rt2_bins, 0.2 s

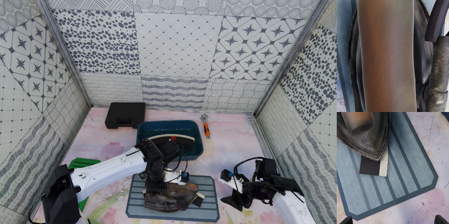R 186 -228 119, 22 57 -79, 93 -37 -1, 79. L 194 36 125, -5 -16 -99, -100 4 4, 33. Camera -55 14 820, 69 1 -72, 4 -100 2

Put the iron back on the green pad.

0 128 128 128 128 128 128 41 127 130 125 131 129 128 255
